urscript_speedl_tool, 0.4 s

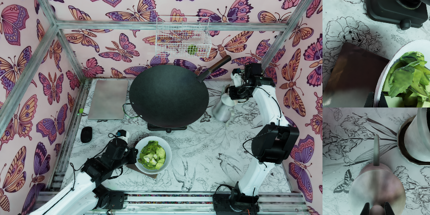R 385 744 572, -7 89 46, 99 0 15, 16. L -107 824 292, 45 72 53, 87 -48 -8, 5. Camera 937, 1 84 55, 100 -2 0

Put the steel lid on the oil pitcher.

speedl(in_tool([-0.001, 0.001, -0.003, 0.00, 0.01, 0.02]), a=5) # right
rq_move(122) # right
speedl(in_tool([0.000, 0.000, 0.000, 0.00, 0.00, 0.00]), a=5) # left
rq_move(255) # left
